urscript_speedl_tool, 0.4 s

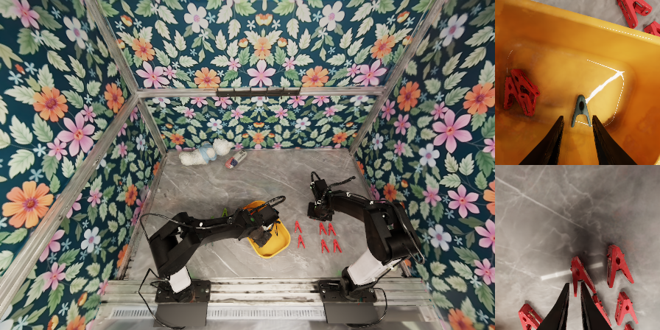R 309 884 408, 4 98 18, 97 0 -26, 16. L 47 850 307, 22 96 19, 69 -2 -72, 38. Camera 904, -1 77 63, 100 1 0

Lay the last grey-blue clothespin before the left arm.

speedl(in_tool([0.006, 0.002, -0.064, 0.07, 0.14, 0.01]), a=5) # right
rq_move(209) # right
speedl(in_tool([0.000, 0.000, 0.000, 0.00, 0.00, 0.00]), a=5) # left
rq_move(146) # left
